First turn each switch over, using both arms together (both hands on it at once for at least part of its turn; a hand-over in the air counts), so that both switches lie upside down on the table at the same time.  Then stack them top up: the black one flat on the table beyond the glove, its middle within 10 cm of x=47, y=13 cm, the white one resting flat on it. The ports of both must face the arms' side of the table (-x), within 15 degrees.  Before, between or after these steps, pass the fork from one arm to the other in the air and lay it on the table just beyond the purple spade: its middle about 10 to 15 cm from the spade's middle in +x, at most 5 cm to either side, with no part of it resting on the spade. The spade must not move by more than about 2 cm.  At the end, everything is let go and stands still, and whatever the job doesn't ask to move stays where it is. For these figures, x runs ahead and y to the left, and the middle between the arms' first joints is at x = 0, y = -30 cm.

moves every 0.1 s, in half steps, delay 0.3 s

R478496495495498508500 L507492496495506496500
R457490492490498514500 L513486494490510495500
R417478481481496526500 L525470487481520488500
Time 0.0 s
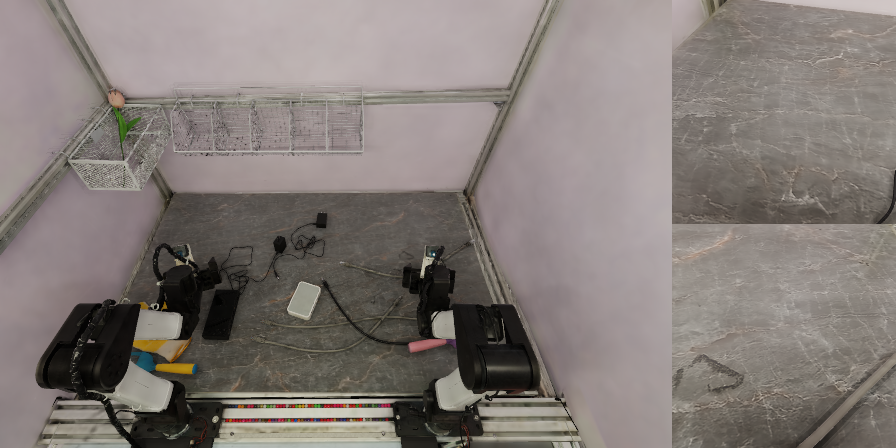C551 R565701380517544588599491485092 L394697381473536590596502528093

R392462478476498534500 L533456484477526482500
R373460467465502539500 L542452473466532472500
R367474451454508539500 L552462458454538465500
R366494433445514533500 L565484438441544452500
R371504423441518526500 L574496422434546445500
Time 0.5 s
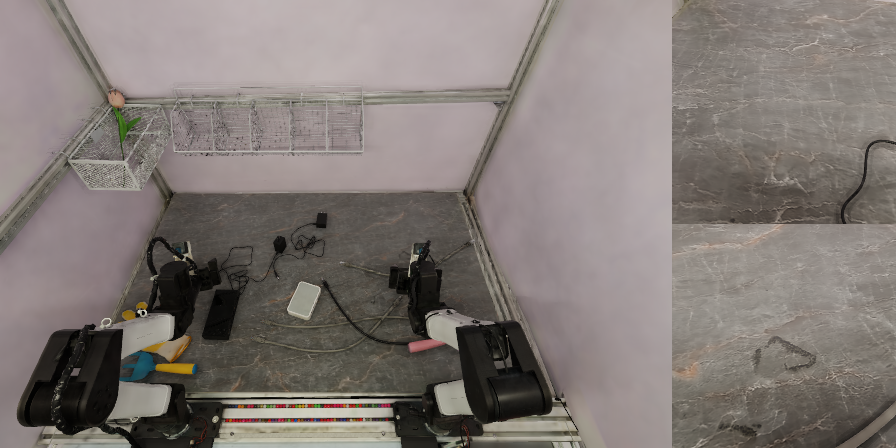C551 R547696377504553585600504493092 L398690379486544588599498517093

R376510420441522516500 L584510412431546432500
R381518424442526509500 L591510405431544425500
R382524426446528501500 L590510407435538420500
R383522427452530495500 L588508414442532419500
R384522429461530487500 L576506426451524427500
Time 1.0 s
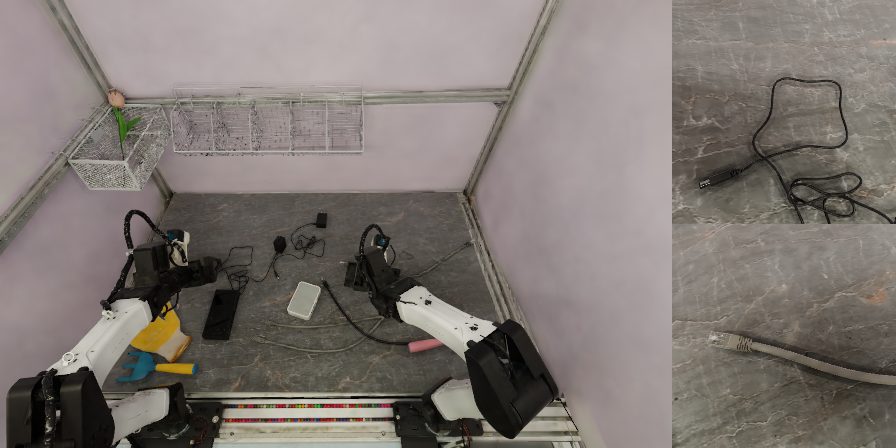C551 R513692368491576565598519490092 L409685370523568569595470498093

R383522432468530483500 L566496439461518435500
R396528436476530477500 L545484462478510455500
R408530440481528474500 L528480480488506470500
R436528448487526473500 L516478492495502482500
R458522456493522474500 L510482496497502488500
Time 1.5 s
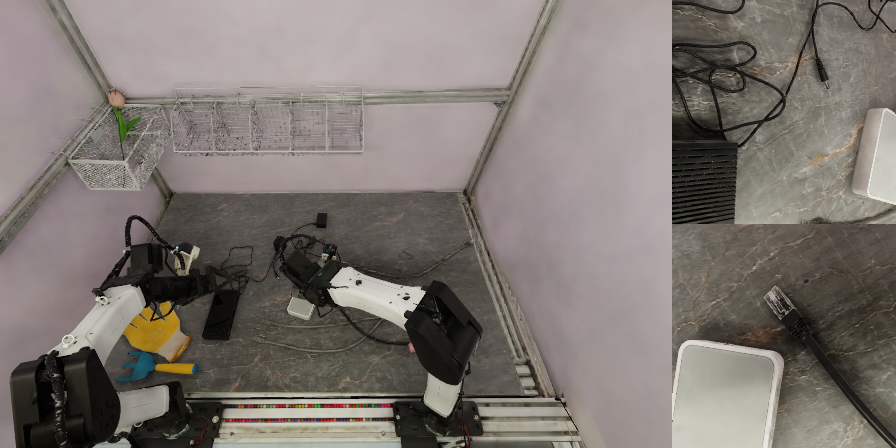C551 R480697356498589545597513478092 L420689358558569543576435501093

R496510472495516477500 L507484496498500489500
R518500484498512482500 L505484497496500490500
R531494492499508484500 L503486498497500492500
R527492497501506487500 L503488501
R523492502502504489500 L501494502
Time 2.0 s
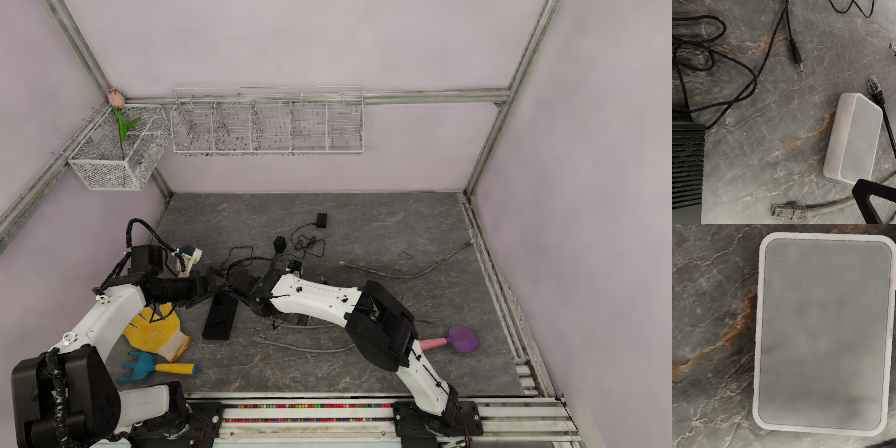C551 R466702349509592539595504469092 L422688356563566541572431501093

R518492503502504489500
R515494502502502492500
R510496501501502494500
R509504499
R504504500
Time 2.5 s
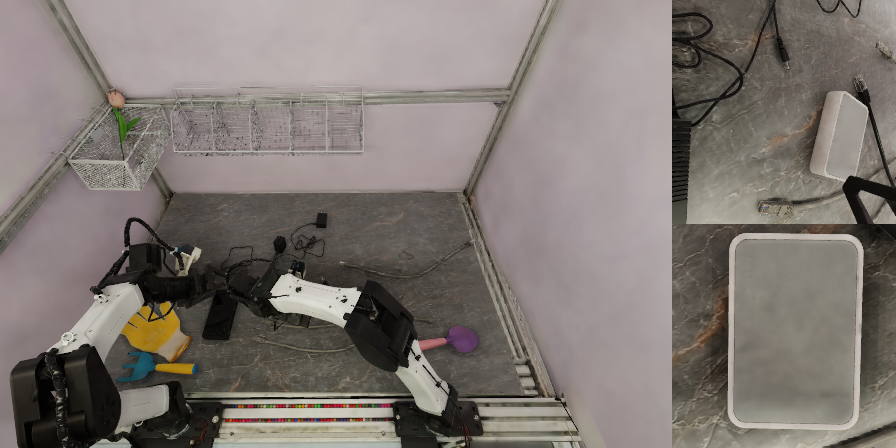C551 R468701348513591539594501467092 L422686357564565541570429502093

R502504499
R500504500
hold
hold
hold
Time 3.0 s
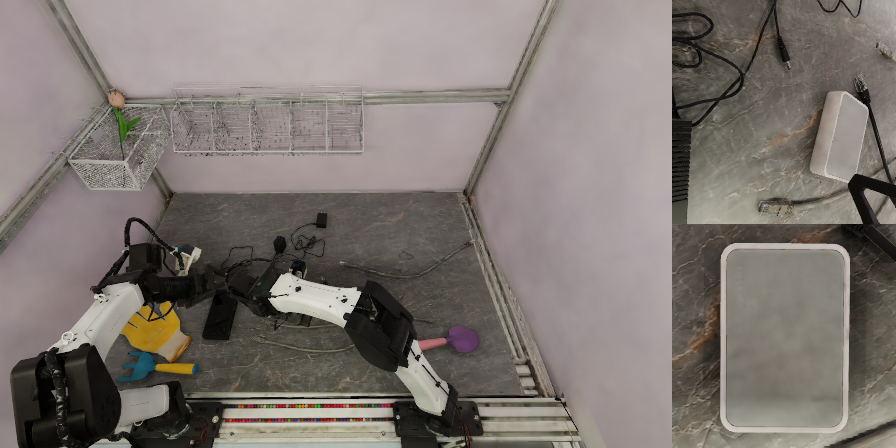C551 R469701348515591539594499466092 L422686357564565540570429502093

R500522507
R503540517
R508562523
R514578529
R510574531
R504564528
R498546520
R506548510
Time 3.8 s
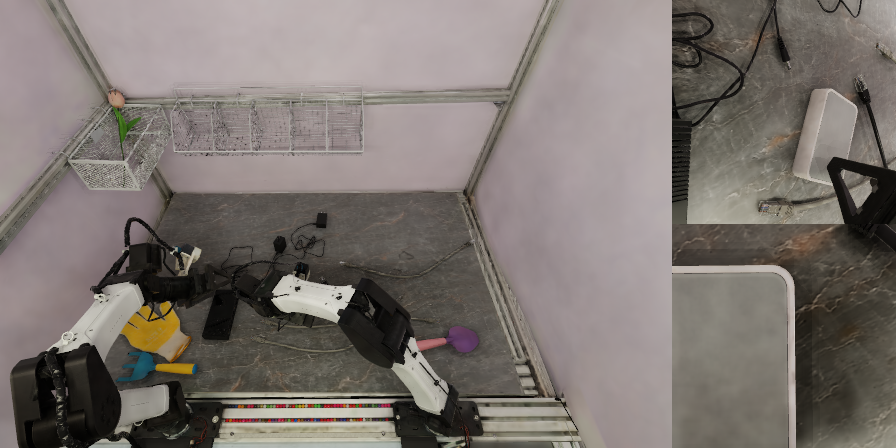C551 R472711352517591538593497464092 L422686357564565540570429502093

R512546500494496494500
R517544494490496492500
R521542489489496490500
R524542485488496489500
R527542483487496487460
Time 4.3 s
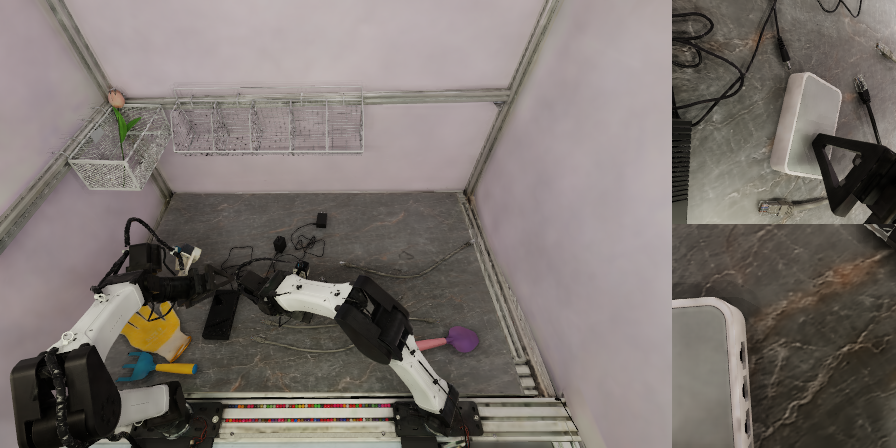C551 R468712357511589544593506465092 L422686357564565540570429502093

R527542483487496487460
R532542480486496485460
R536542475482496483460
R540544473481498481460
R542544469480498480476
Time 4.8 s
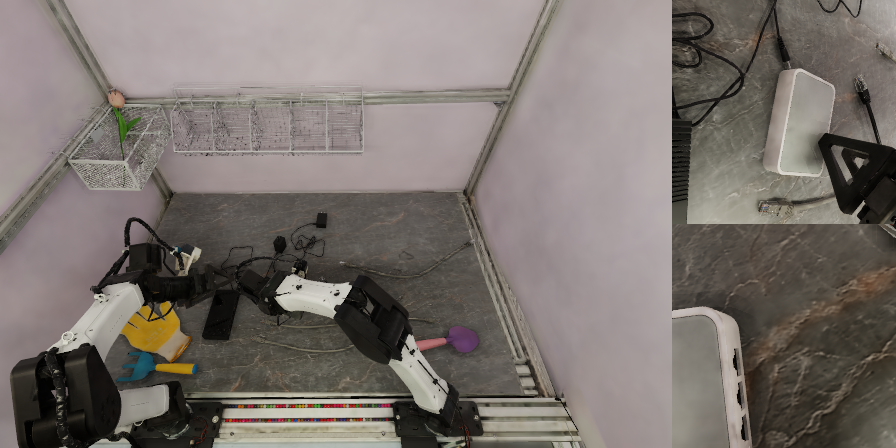C551 R466712359508588546593510465044 L422686357564565540570429502093

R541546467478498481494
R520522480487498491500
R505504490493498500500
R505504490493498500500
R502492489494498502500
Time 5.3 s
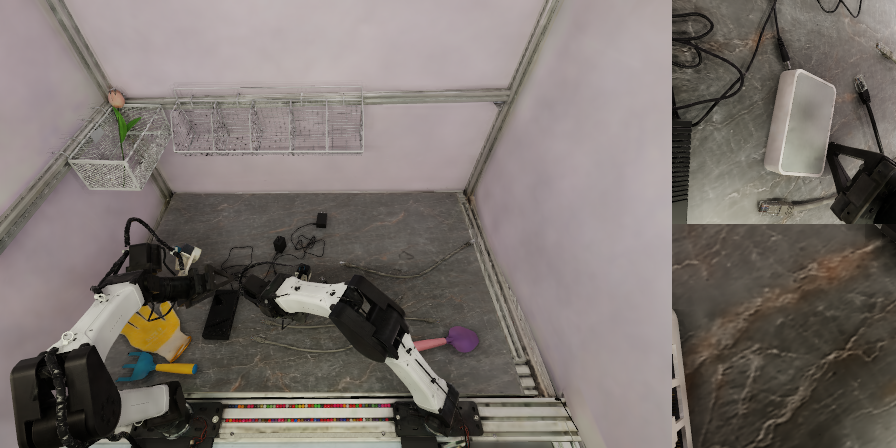C551 R471717356515590542594500465000 L422686357564565541570429502093

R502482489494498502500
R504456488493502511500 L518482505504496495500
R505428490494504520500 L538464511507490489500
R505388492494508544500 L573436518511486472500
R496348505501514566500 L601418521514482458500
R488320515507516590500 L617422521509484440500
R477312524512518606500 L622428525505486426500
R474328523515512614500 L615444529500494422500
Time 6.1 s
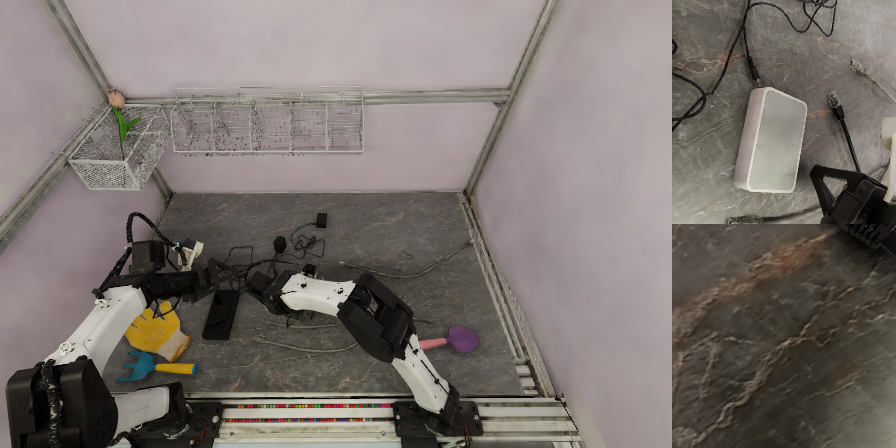C551 R476711354510593534592504462000 L430678359567557547564423500093

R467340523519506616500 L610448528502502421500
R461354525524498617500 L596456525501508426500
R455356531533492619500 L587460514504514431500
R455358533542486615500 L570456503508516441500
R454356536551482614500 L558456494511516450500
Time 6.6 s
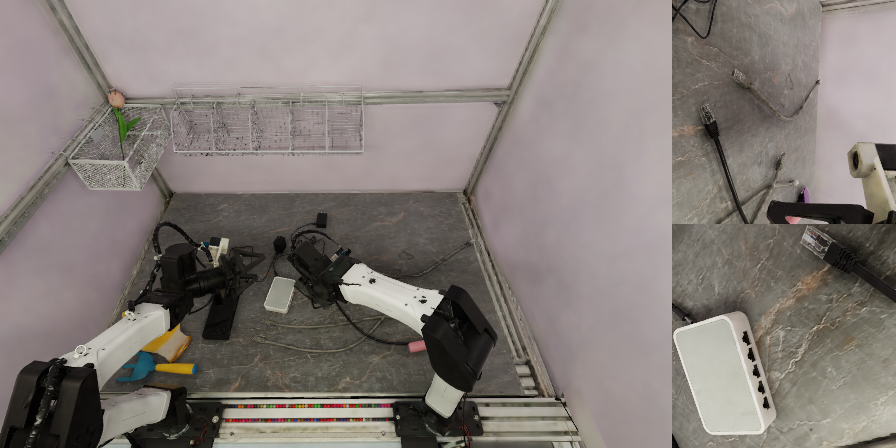C551 R482688355464585539571552452000 L452675364582528549529405506093

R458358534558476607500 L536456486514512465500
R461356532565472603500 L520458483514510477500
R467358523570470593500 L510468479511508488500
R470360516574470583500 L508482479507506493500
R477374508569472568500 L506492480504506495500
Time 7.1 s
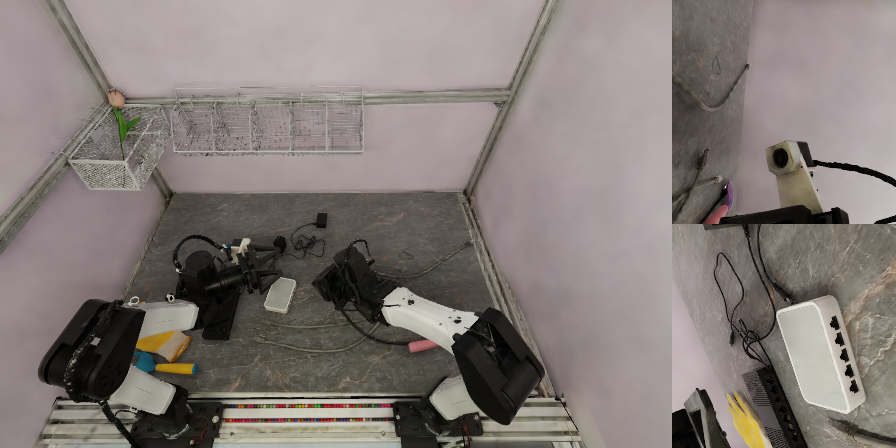C551 R483686359428553546536584460000 L461672367589506545504400506093

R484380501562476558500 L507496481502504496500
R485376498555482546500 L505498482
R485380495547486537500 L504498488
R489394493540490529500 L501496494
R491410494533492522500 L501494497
